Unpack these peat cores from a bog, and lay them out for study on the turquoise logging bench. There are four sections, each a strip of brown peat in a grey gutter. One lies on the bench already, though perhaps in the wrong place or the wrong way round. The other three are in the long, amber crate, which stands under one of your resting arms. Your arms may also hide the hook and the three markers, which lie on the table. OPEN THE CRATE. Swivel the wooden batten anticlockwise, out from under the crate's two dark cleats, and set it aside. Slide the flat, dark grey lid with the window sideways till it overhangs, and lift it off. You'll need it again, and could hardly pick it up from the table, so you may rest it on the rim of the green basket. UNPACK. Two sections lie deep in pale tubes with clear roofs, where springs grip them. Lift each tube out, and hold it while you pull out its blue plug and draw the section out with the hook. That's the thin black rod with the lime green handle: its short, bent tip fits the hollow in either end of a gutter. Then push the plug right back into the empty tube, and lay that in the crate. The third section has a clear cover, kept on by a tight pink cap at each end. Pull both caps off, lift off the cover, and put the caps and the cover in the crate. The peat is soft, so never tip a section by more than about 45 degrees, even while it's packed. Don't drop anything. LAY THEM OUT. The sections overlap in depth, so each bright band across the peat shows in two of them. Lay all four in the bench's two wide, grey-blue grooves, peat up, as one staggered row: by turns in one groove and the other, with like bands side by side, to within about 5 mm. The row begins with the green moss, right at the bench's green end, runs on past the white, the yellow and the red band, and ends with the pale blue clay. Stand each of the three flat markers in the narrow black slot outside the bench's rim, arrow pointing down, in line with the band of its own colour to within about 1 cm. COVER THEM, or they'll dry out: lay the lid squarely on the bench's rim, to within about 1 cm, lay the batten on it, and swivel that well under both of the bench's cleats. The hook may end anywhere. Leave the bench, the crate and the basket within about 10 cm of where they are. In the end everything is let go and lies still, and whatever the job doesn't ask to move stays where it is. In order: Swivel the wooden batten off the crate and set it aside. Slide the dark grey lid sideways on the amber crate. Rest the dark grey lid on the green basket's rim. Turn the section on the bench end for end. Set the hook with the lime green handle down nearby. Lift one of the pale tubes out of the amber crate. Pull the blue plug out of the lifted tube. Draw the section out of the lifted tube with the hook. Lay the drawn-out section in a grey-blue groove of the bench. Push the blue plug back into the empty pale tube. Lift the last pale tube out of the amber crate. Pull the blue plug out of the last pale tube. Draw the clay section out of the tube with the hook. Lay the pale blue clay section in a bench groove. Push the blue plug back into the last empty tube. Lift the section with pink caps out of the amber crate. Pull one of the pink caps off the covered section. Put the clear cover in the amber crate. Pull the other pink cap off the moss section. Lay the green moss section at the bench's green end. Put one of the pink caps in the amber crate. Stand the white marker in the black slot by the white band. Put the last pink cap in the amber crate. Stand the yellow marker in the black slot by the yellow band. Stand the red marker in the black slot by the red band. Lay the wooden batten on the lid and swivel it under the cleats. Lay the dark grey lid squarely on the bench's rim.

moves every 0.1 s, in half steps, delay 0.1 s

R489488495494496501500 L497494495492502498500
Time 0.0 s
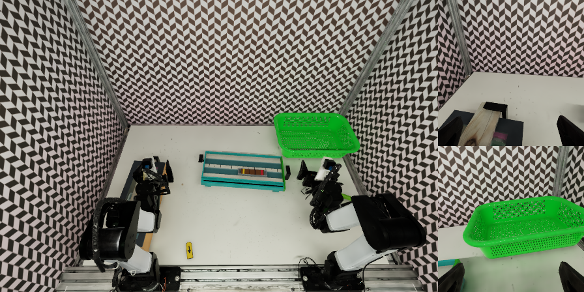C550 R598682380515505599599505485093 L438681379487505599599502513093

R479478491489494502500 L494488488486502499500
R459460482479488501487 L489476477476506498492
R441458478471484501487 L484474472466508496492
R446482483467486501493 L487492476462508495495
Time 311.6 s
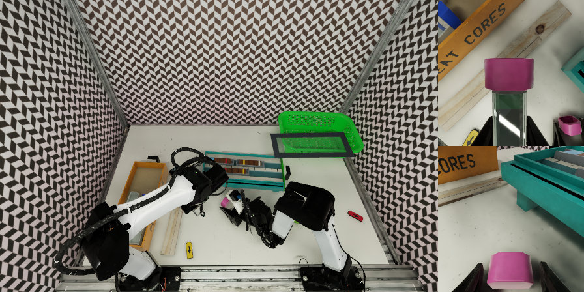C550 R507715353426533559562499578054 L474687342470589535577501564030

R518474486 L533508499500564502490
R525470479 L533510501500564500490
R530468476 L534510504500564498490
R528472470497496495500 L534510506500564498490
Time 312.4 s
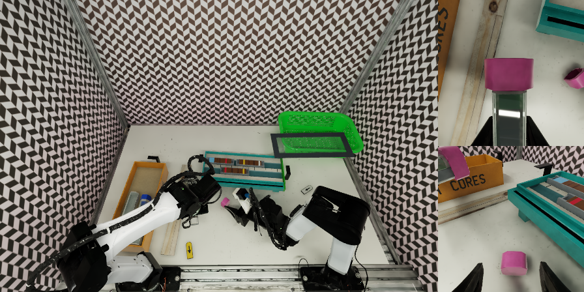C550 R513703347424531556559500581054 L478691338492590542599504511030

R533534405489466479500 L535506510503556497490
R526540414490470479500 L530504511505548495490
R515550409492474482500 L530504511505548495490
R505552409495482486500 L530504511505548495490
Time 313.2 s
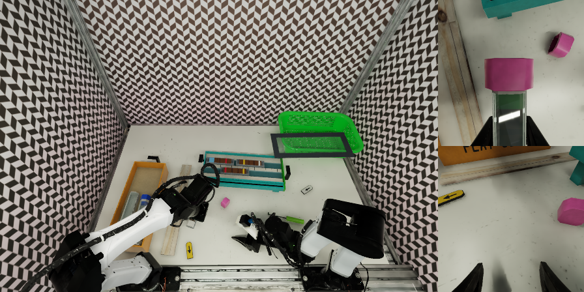C550 R517713323418546534539500592054 L481696336510592539594504467030

R479490510504506507500 L535506508506562493490
R492490506503504507500 L537504509506566493490
R497498503 L539504507506566491490
L537506507506566493490
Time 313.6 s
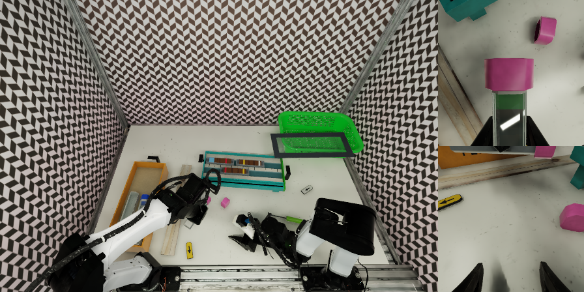C550 R514713324418544536540499592054 L482698336519592534582503443030

L537510507506568493490
L536514506506568493490
L536514504504568493490
L536514502504568493490
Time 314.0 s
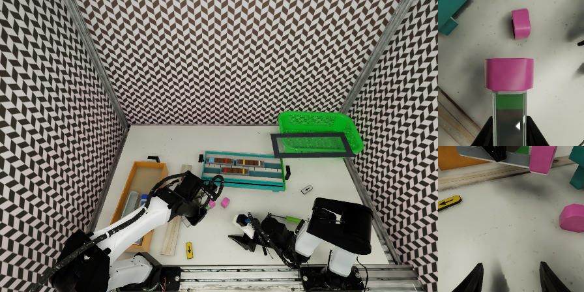C550 R514713324418543537540499591054 L484701335528592526563503422030

L536512504504568493490
L536508506506568491490
L537504509507566489490
L538500513509566488490
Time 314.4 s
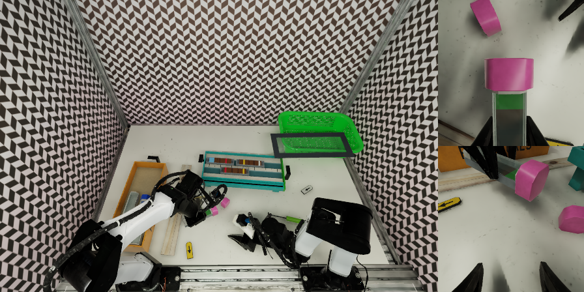C550 R514712325418543537541499591054 L485705333533594514538500407030

L538498513507566487490
L536500513507566489490
L533502510505566489490
L529504507505566489490
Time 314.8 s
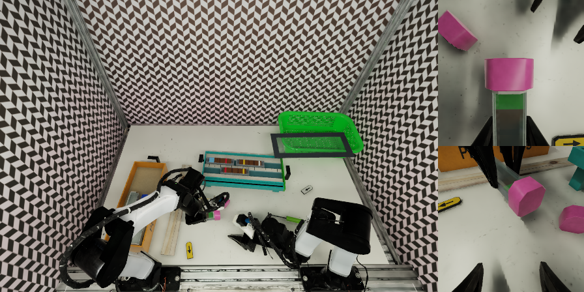C550 R514712324418543537541499591054 L487708334536593504509500400030

L528506504502566490490
L526506502502566490490
L526508502502566490490
L522514501500554490490
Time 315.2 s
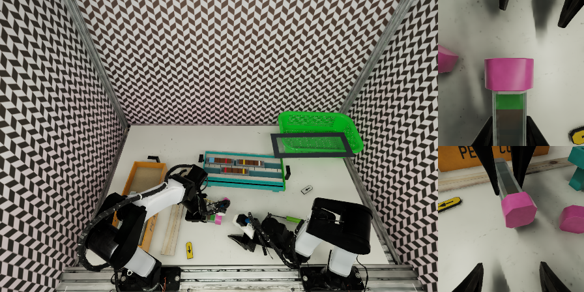C550 R514712324418543537541499591054 L489710334535593494480501402030

L520518501500542490490
L518518500498532489490
L520510503498522489490
L521510505498514489490
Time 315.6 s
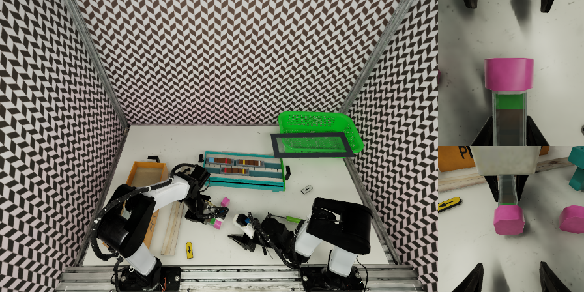C550 R514712324418543537541499591054 L489714333532594486460500408030

L522508509501510488490
L522512509501506488490
L521516507498506489490
L518518502496504489490
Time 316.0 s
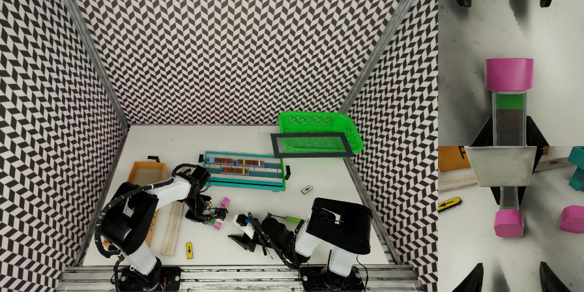C550 R514712324418543537541499591054 L490715334533594487458502409030

L515514497496504491490
L515510497496504491490
L515506497496502491490
L515504497494502490490
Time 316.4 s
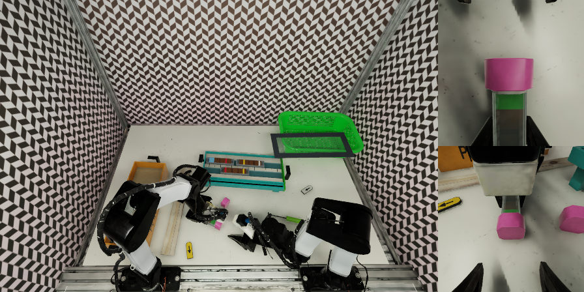C550 R514712324418543537541499591054 L490717335533593487458503409030

L513504497494502490490
L514504495494502492490
L511504496496502493490
L508502500497502495490
